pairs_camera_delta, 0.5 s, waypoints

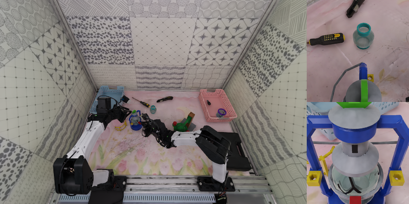R -71 145 876, -67 -26 69, 69 -56 46, 7. L -155 58 818, 55 -11 83, 73 55 -41, 21. Camera 886, 1 -63 -77

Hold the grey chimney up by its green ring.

R: position x=+1 y=+1 z=+1 rotation rx=-0.2 ry=+0.2 rz=+0.0 grip=-1 | L: position x=+27 y=+3 z=+33 rotation rx=-1.1 ry=+0.6 rz=+0.1 grip=+1
